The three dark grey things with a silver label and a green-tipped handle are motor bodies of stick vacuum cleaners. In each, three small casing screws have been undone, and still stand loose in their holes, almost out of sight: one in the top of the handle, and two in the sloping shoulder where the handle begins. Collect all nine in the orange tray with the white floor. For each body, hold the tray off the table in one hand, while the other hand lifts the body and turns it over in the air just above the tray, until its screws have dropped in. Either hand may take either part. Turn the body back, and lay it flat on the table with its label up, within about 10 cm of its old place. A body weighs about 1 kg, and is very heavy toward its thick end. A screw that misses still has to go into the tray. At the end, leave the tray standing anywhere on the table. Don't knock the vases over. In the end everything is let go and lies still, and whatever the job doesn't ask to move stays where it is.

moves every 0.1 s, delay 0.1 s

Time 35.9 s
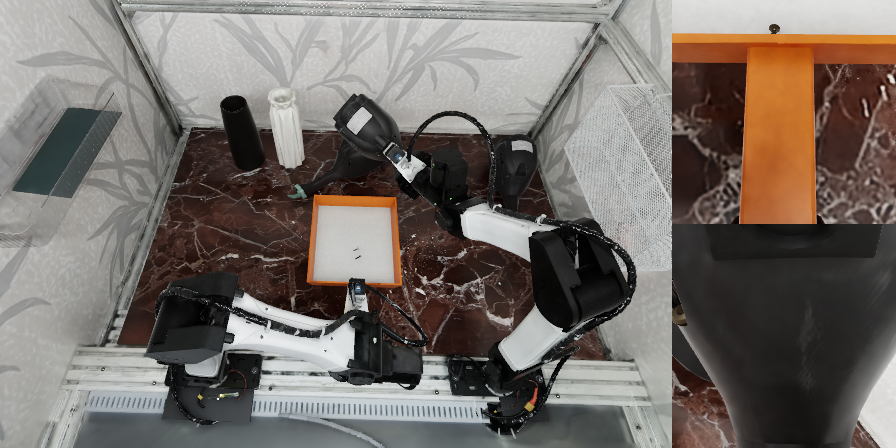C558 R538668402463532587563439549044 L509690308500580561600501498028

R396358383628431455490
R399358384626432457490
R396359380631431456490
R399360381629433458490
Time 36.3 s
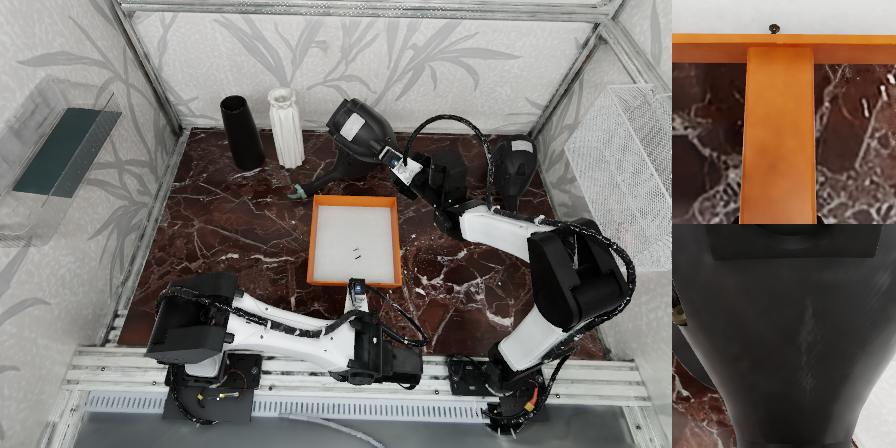C558 R535667401459529586556434549044 L509690308500580561600501498028

R397359377633432458490
R400361379630433460490
R399361376634432461490
R402362377631434463490
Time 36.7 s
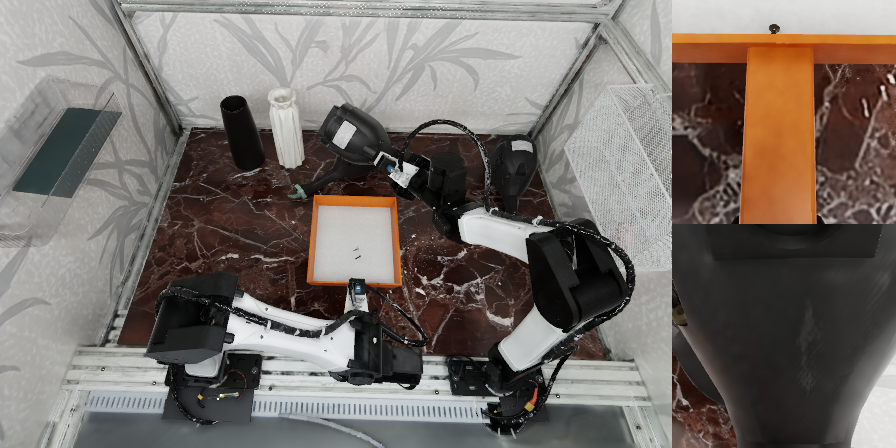C558 R532665399453525585548427548044 L509690308500580561600501498028

R402363375634433464490
R401363372636433465490
R401364371638432467490
R401365369639432469490
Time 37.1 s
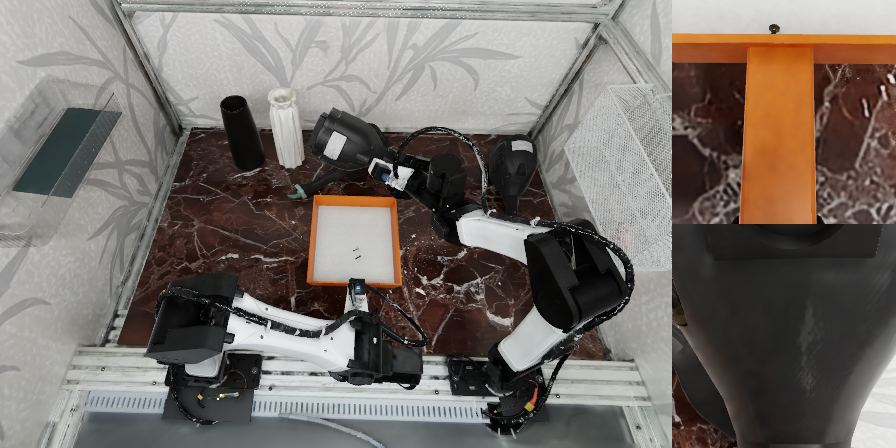C558 R528662398446519582539419545044 L509691308500580561600501498028

R403367368640431471490
R404369367640431473490
R407373367639431475490
R410378367637432478490
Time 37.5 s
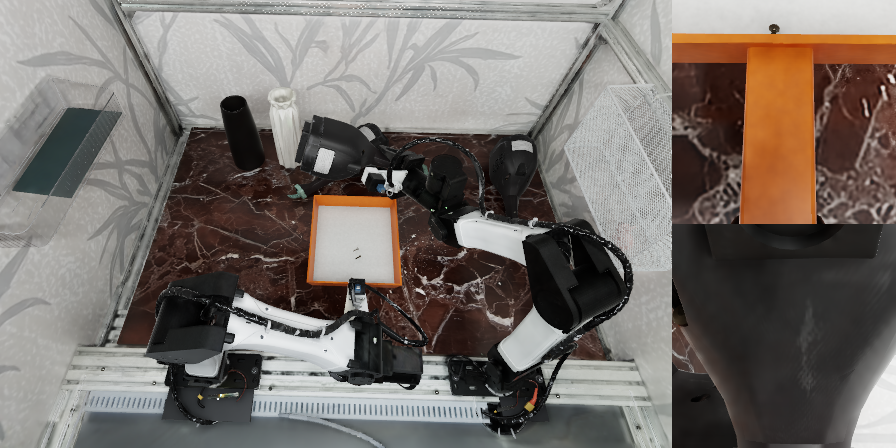C558 R520654393432507573523408530044 L509691308500580561600501498028

R414384370634433480490
R421391375628436484490
R439399386611443493490
R472413409584456504490
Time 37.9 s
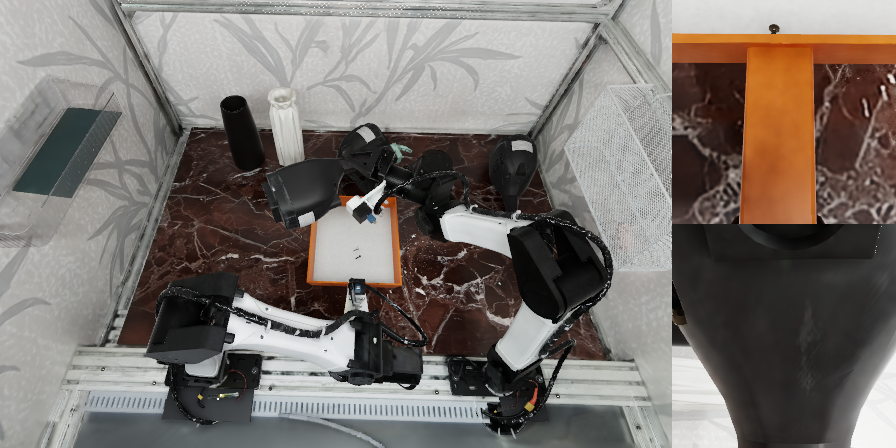C558 R497642377405491530501404472044 L509691308500580561600501498028

R500430444557474511490
R512446476538488512490
R512459491525496511490
R510466495516499509490
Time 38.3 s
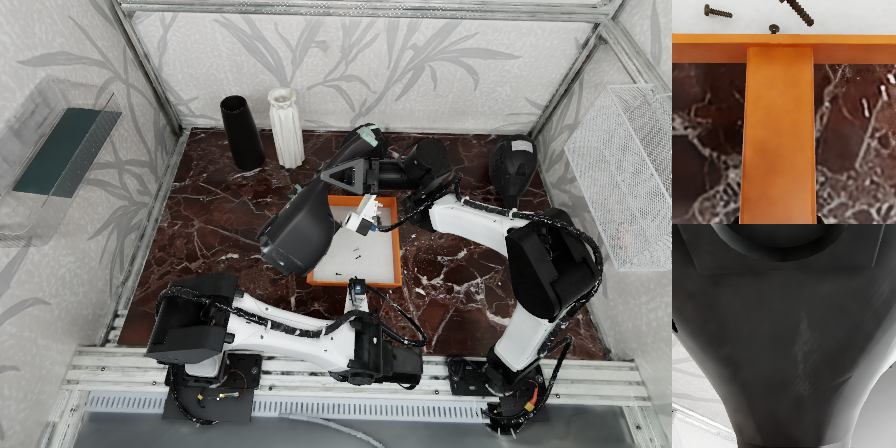C558 R490629359402486487519429432044 L509691308500580561600501498028

R507471497511501509490
R507472499509501508490
R507471500508502509490
R506471501507502509490
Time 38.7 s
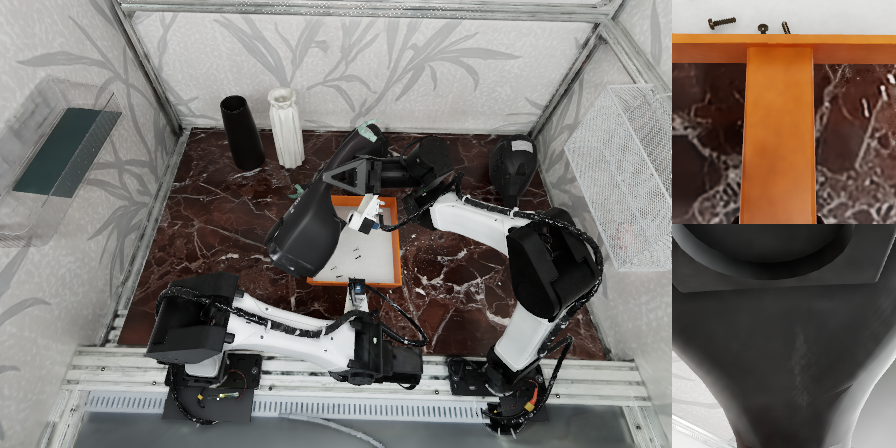C558 R491628357402486484521434428044 L509691308500580561600501498028

R506473502506503508490
R505478502504503507490
R504486501502503505490
R502491501501502503490
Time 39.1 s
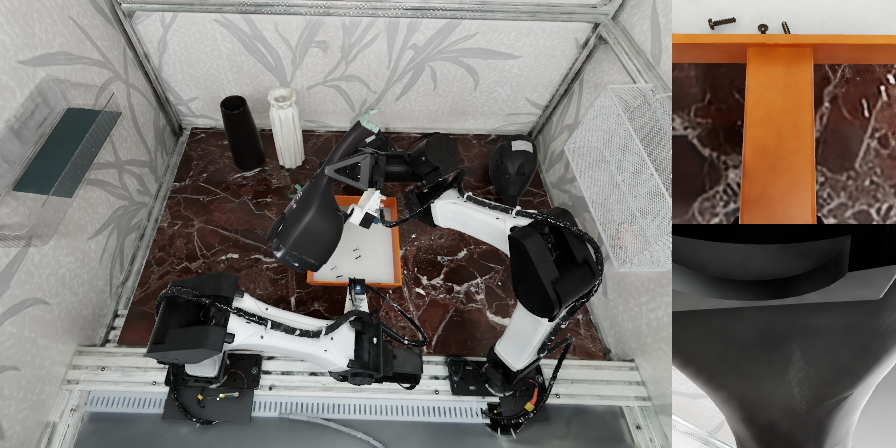C558 R492622357403482483525439425044 L509691308500580561600501498028

R501494502500502502490
R500496502
R500497503
R500497503
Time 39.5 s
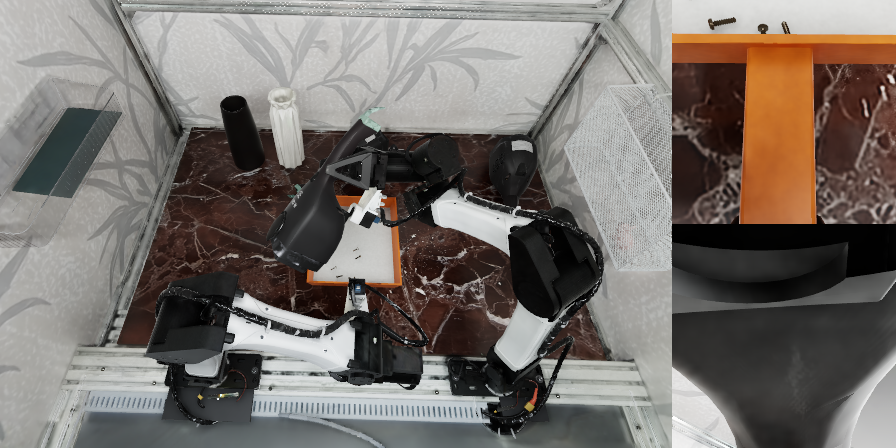C558 R492622357403481483525439425044 L509691308500580561600501498028

R500497503
R500498502
R500498501
hold
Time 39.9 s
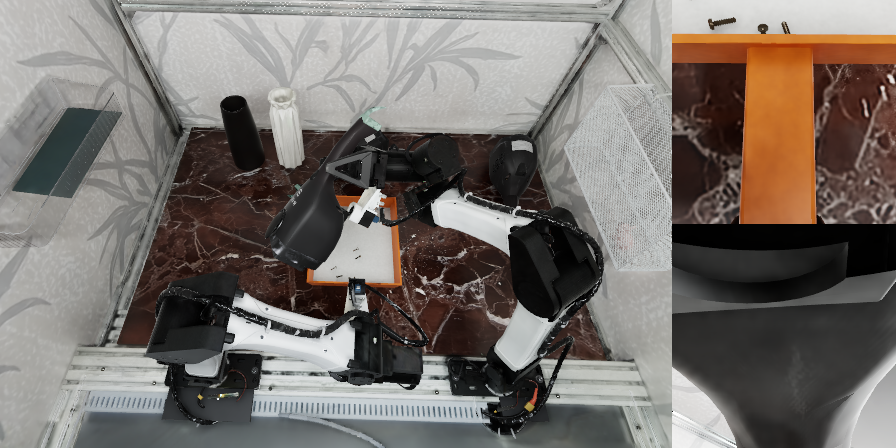C558 R492621358403480484525439424044 L509691308500580561600501498028

hold
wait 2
R502501501497502500490
R504502503493503500490
R509504508483508501490
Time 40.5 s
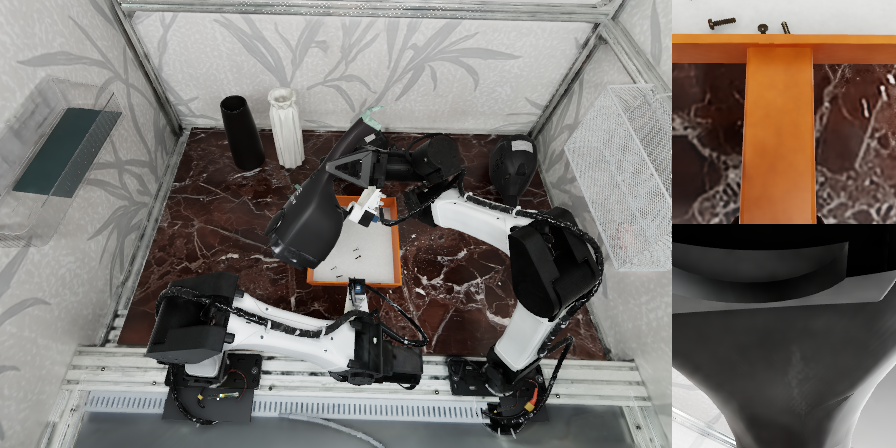C558 R492621358403480486524439425044 L509691308500580561600501498028

R514508511474511501490
R521511515465514502490
R525510518460516503490
R528508521458517504490
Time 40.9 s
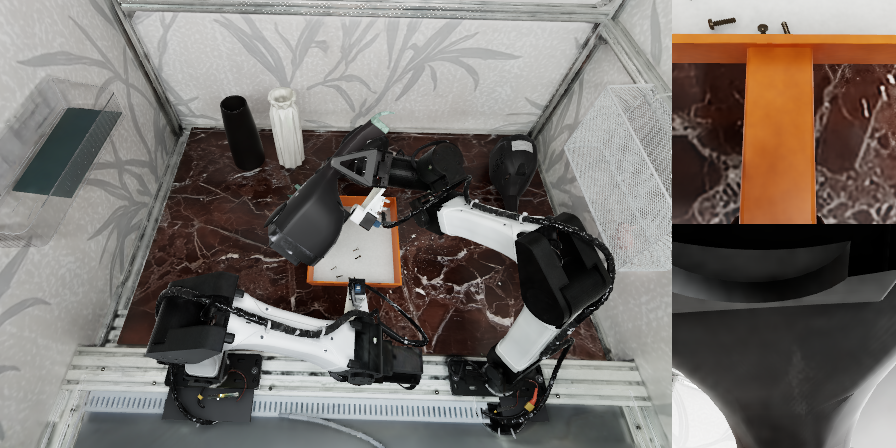C558 R496624362403477502516424437044 L509691308500580561600501498028

R530507523457517506490
R531508524456516507490
R530511524456515508490
R529513523455514510490
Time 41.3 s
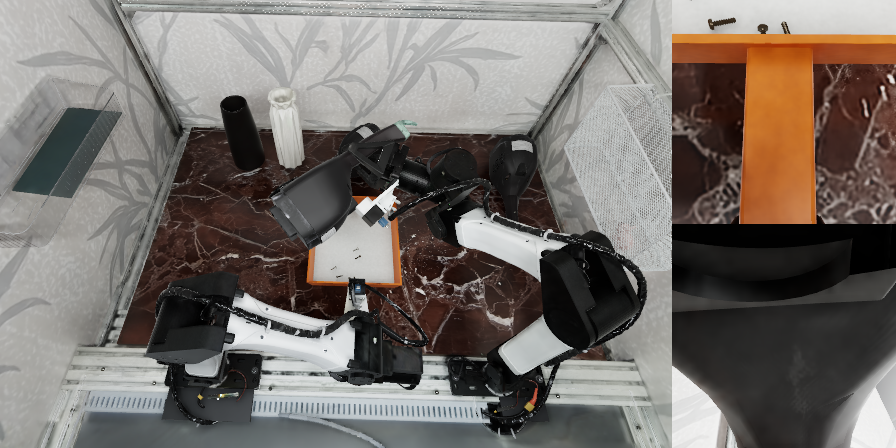C558 R505626371408480533509406468044 L509691308500580561600501498028

R528513522456513513490
R527511521457512517490
R526507520459511520490
R525502518463510525490
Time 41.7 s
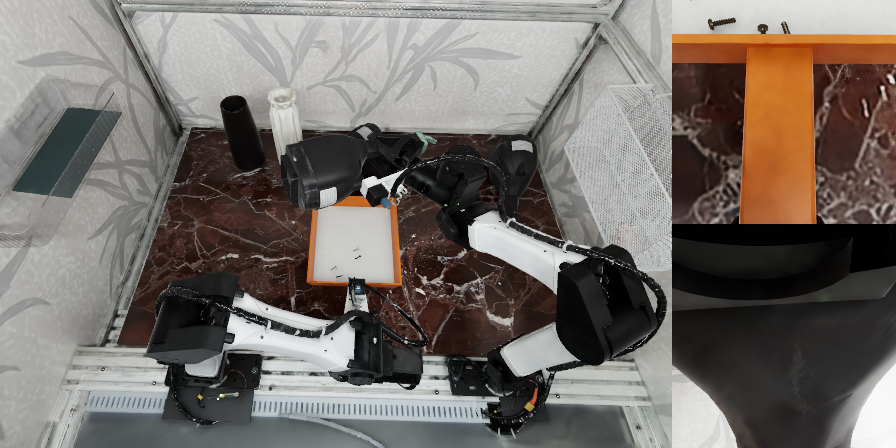C558 R515634383422495562513401509044 L509691308500580561600501498028

R523494517466510528490
R520483517472510534490
R516474518477510538490
R513464521483511542490
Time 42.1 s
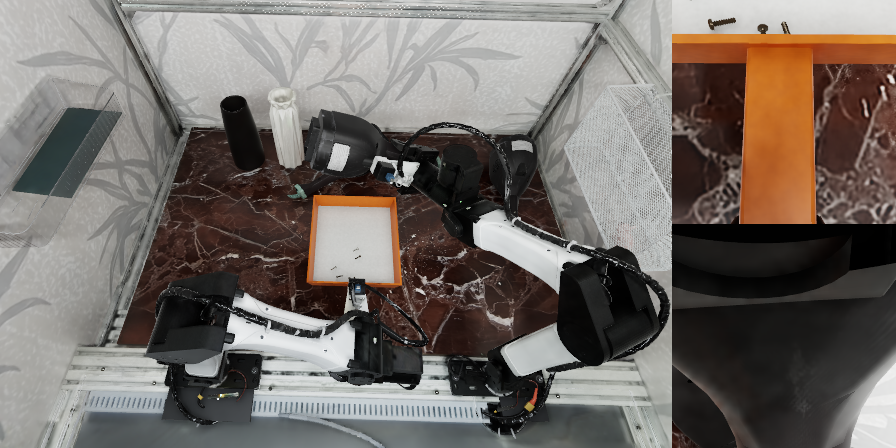C558 R531651392448522583538419545044 L509691308500580561600501498028

R509457526487512544490
R507458532491514546490
R507462536493516546490
R508470538495519545490
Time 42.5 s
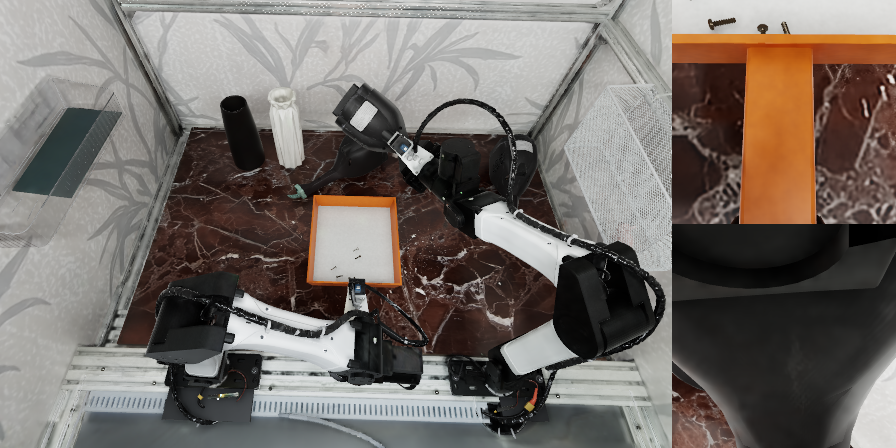C558 R541655399469532589568442545044 L509691308500580561600501498028

R509476540496521544490
R510483541498524542490
R512487544500526540490
R515495544502530537490
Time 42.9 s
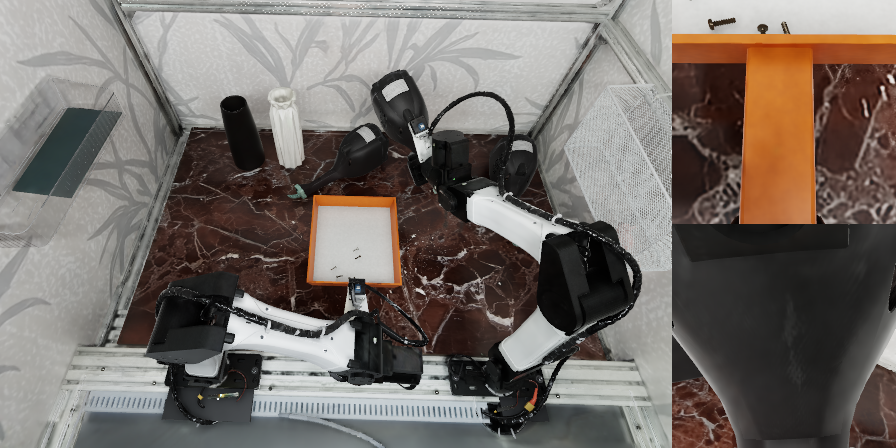C558 R552666406495546588593469522044 L509691308500580561600501498028

R516497546504533535490
R516503545507536532490
R517510544508537528490
R515518539509535523490
